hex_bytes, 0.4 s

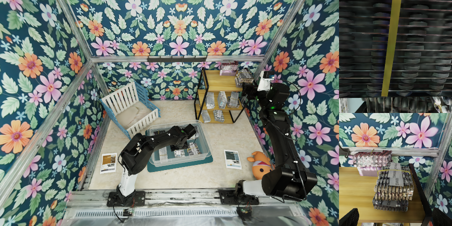R 437 466 576, 3 11 99, 100 -2 -2, 90. L 53 836 400, -1 97 23, 98 -3 18, 56. Camera 885, 0 77 63, 100 0 0

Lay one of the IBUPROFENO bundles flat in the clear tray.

7F97FA8067E58097FC00C8077FE8018078057F9834
